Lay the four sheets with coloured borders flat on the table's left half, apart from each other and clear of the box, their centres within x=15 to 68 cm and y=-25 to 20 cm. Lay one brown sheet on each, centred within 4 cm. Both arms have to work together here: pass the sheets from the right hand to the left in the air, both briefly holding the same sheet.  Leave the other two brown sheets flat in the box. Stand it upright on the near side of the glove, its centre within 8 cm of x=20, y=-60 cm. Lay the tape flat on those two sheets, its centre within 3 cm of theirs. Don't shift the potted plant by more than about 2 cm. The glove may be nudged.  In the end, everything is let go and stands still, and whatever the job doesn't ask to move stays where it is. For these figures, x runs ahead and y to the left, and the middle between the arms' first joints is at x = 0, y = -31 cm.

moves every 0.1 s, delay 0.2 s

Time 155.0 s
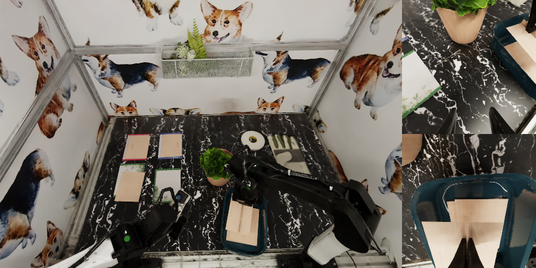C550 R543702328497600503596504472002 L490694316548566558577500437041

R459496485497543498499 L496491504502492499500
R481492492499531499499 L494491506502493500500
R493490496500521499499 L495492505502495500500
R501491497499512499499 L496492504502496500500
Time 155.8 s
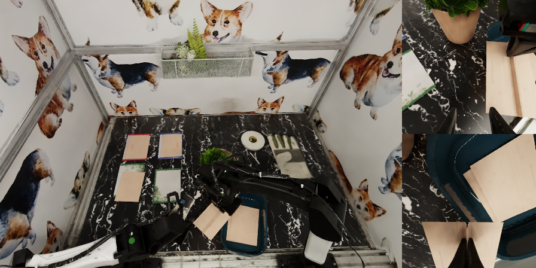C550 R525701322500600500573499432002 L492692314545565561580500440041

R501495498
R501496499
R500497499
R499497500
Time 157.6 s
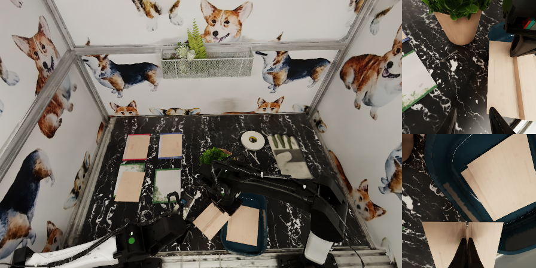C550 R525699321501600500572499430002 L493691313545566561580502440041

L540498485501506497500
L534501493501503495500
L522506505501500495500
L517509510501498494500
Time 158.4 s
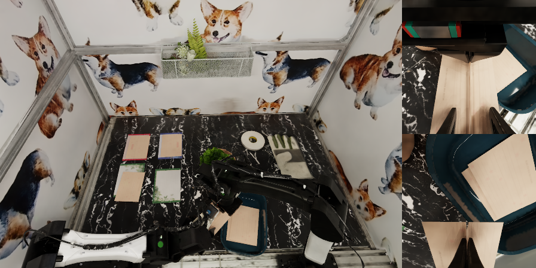C550 R525699321501600500572500430002 L511696308551566555572502431041

L497511501500501501464
L495510501500501502470
L495511500499501502489
R497501501 L495511499
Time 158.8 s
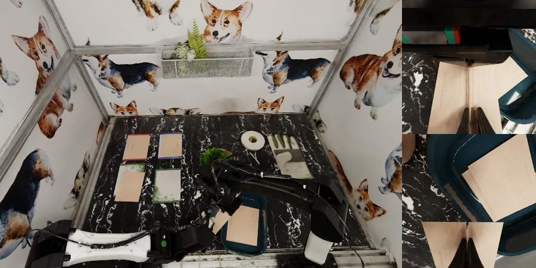C550 R525699321502600500572499431002 L513697309553564556573501431007

R497501501 L495510499
R497500501 L495510499498501503500
R497499500 L495508498498500503498
R497499500 L495508498498500503498
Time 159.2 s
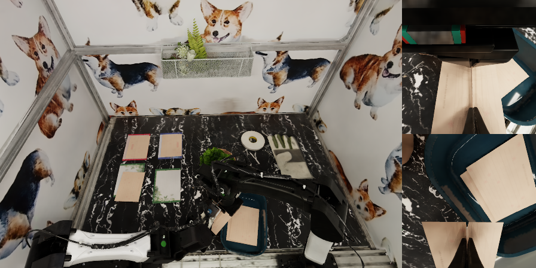C550 R526699321502600501572499431002 L513697310553563556572501431002

R497499500 L495508498499500503498
R497499500 L495507498499500503498
R497499500 L495507498499500503498
R498499500 L496507498499500503498
R498499500 L496507498499500503498
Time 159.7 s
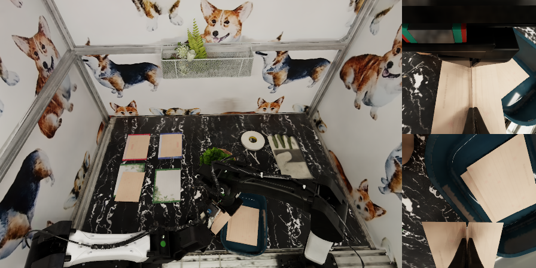C550 R526699321502600501572499431002 L513698310554563556572501431002

R498499500 L496506498499500503498
R498499499 L497505499
R498499499 L497505499
L497505499
L497504499
L497503499
L498503499
L499502499
L499502500
L499502500
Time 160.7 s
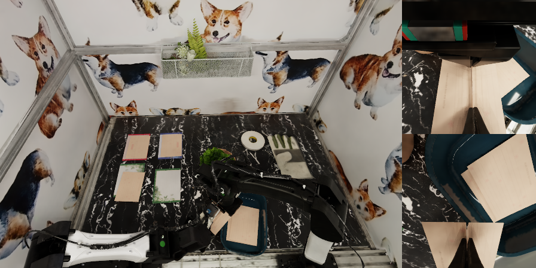C550 R525699321501600500572499431002 L512698310553563556572500431002

L499502500
L499502500
L499502500
L499502500
L499502500
L499502500
L499502500
R500499501500500500540 L499502500
R500499501500500500540 L499502500
R503502501501500498537 L502497502
R512508500501500494514 L513478505503499491498
R516499502501499493500 L513478505503500491498
R518489504501499493493 L513479504503500491498
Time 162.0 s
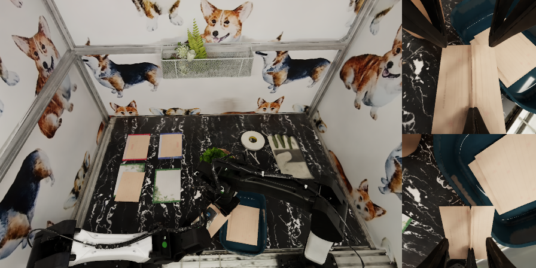C550 R521697321495600499571503430050 L508705308546571553571506430002

R528483504503495493493 L503480509503496492498
R536478504505491495500 L492482515503492493498
R560485499509481495500 L465487527503483494498
R579496493512472493500 L441494538502475498498
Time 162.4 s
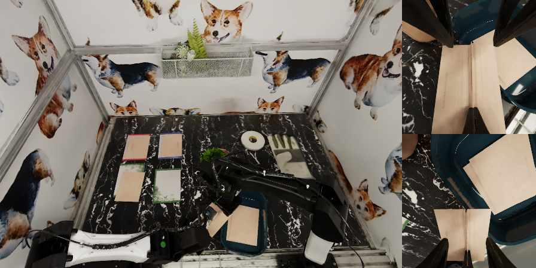C550 R524694321497600498572501431048 L509702309549569554572503431002

R587511490514461493500 L421508545501466501498
R580519495516453495500 L413520546500461504498
R559520501515457497500 L417533543499459506498
R540517505513462497500 L424538541498458505498
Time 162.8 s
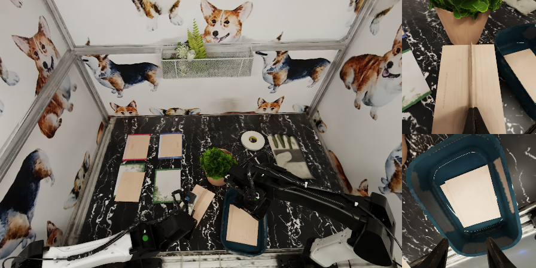C550 R548693316498600507586505449048 L493697321538563567588497453002

R518510508509473497500 L444531532499465503498
R507507509506482497500 L461521526502473500498
R502505508504489496500 L482506517505484498498
R503505506503494497500 L492500511506491498498
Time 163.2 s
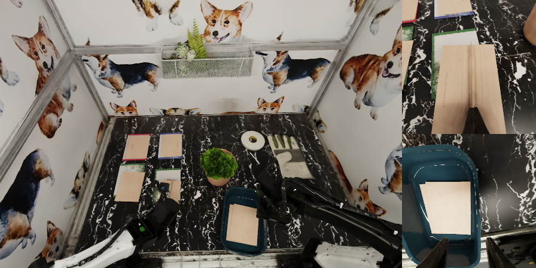C550 R562697315494599515597509478048 L470709333503569573600503492002

R504505505503496496500 L495496507505494498498
R504505505502497496500 L495498505504496499498
R504504504502498497500 L494500503503496500498
R503503503 L494500503502496501498
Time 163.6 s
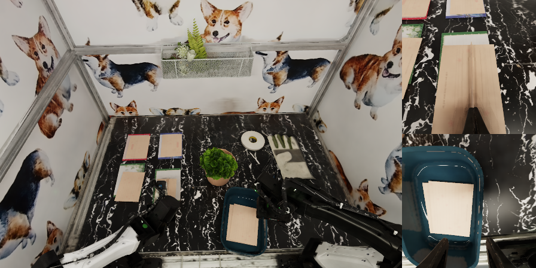C550 R562697316494598516598509485048 L468710335499567574600501500002

R502502502 L494501502502497501498
L495501501
L497502500
hold
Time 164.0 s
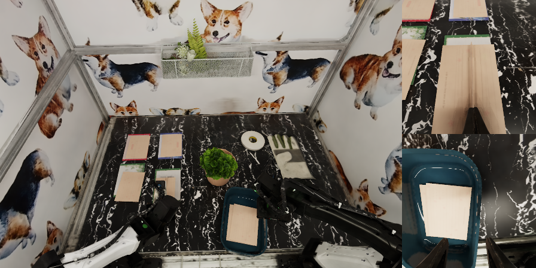C550 R562698317496598518599507487048 L467710336497566575600501503002

hold
hold
hold
hold
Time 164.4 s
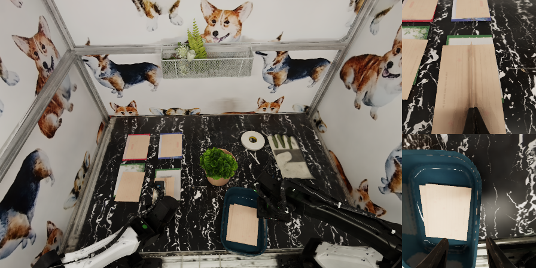C550 R562698317496598518599507486048 L466710336496565576600501503002

R502507496495500501500 L500502508498500500498
R504514493490500502500 L500503517497500500498
R505528489485500503500 L501503530496501499498
R503538486483498504500 L507501540495504498498
R498538487487497504500 L513496542498506496498
R493532492493497505500 L517495539500508495498
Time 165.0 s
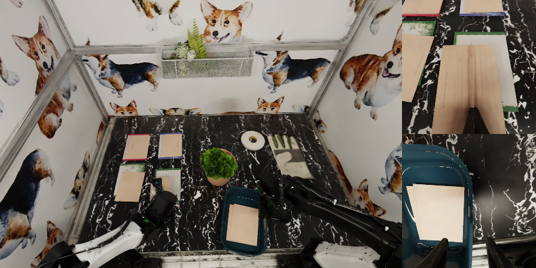C550 R566704316497600510598504483048 L462714340490569571599505509002

R490518497498497506481 L517499527502508496498
R490508500500498506481 L515504517502507496498
R491501500500498505462 L513506511502506497498
R493500499499498504471 L510508508502505497498
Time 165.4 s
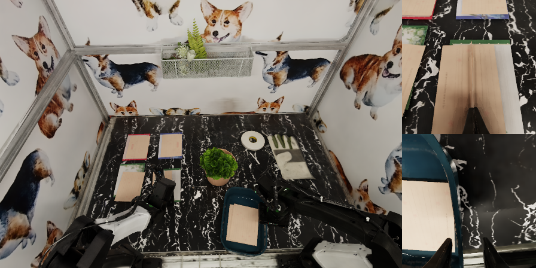C550 R566713314497600502598504483034 L463716349492572569600504508002

R495500497498498503491 L507511505501504498498
R497501495498499502500 L506513503501503498498
R497500496 L506508503501503498498
R498500496 L506503504501503498498
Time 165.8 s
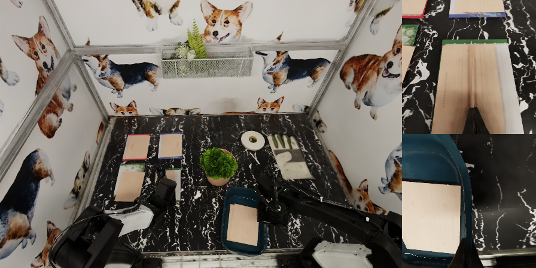C550 R565713315494600503599506484003 L464720351494571570600503506002

R499491497 L506500502500503498540
R499483497 L505501501500503499540
R504479497498506501499 L504501501499503499525
R508477500500511501499 L504502500499503499500
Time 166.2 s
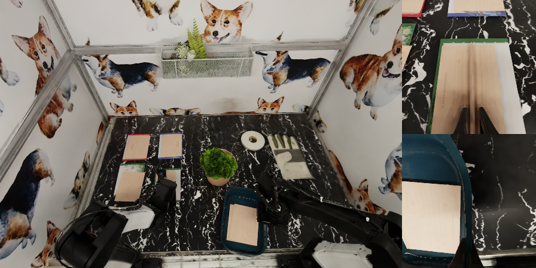C550 R565713315494600502599506484003 L465721352494570571600502506028

R516481504501522501499 L504495500
R522486506502530501499 L503486500
R526490506502536500499 L500470500
R528494504501539500499 L498453502
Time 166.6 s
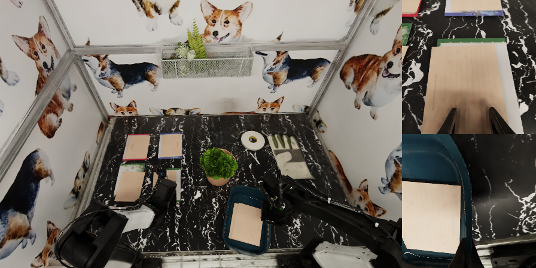C550 R569709314494600501596506473003 L465721351496571570600502504040

R529497501500540499499 L482458499501500500500
R529498501500541499499 L466473493499500501500
R527498501501541499499 L449497484497501503500
R527498501501541499499 L445510481496504503500
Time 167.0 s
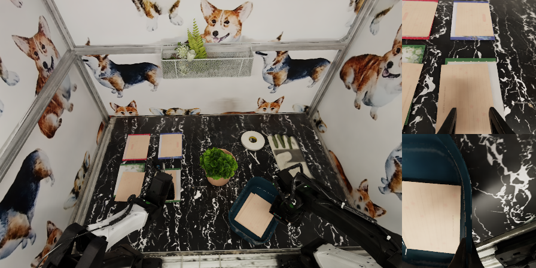C550 R577708315493600503579507439003 L463707354497567575600498505040

R526498501501541498499 L447515481497506503500
R525498501501542498499 L452511485499509502500
R524498500501540497499 L458506490502511501500
R524499500501539497499 L462501494504512500500
